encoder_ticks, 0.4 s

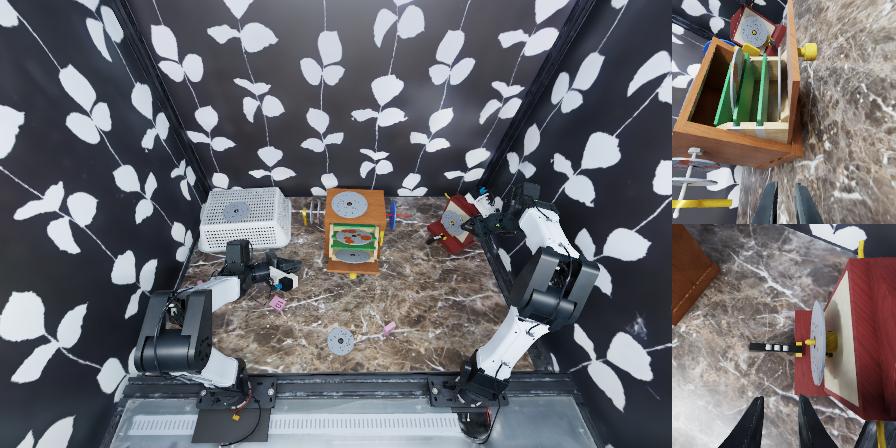R joints -23 107 93 -50 -33 -44, 442 -385 176, 53 38 -76, 50 -86 -8, 27. L joints 1 86 35 9 59 98, 319 165 126, 39 -86 -33, -59 4 -81, 13. Camera -122 56 856, 64 -1 -77, -1 -100 1
1790,3270,3102,1474,1672,1547,27,2061,3025,2450,2153,2725,3166,13

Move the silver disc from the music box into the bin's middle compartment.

1782,3276,3108,1504,1698,1531,26,2061,3025,2450,2153,2725,3166,13
